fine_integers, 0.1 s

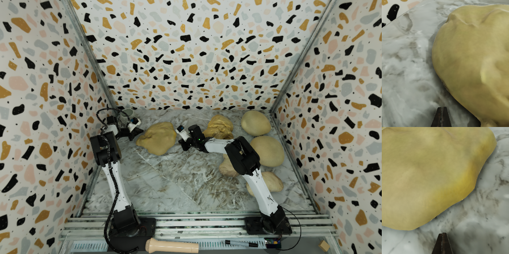R 467 108 13, 44 66 -61, 78 -61 -10, 0. L 554 364 14, 47 -75 -47, -86 -51 -5, 0. Camera -127 62 878, 64 -2 -77, -1 -100 2
46717,10813,1334,-22382,-10209,-10362,0,55407,36421,1393,20240,-11905,12541,0

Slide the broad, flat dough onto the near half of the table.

46780,10901,1632,-22313,-10211,-10443,0,55333,36454,1433,20278,-11891,12515,0
